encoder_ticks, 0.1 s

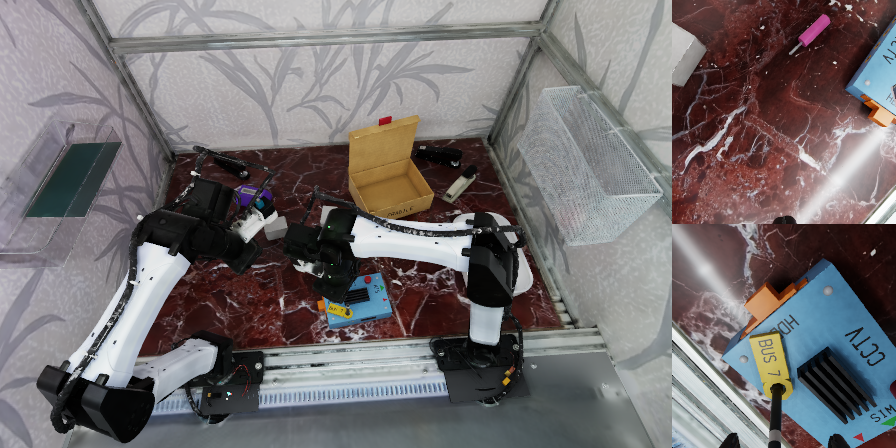R joints 68 106 92 -75 1 12, 126 21 130, 1 2 -100, 84 -55 0, 39. L joints -20 58 64 -72 13 23, 189 192 215, 31 -36 -88, -73 -68 2, 0. Camera -199 32 872, 57 -2 -82, -6 -100 -2
2823,3254,3092,1195,2055,2182,39,1824,2702,2777,1234,2192,2305,0

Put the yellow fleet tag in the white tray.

2841,3288,3059,1254,2052,2089,38,1818,2702,2797,1231,2201,2312,0
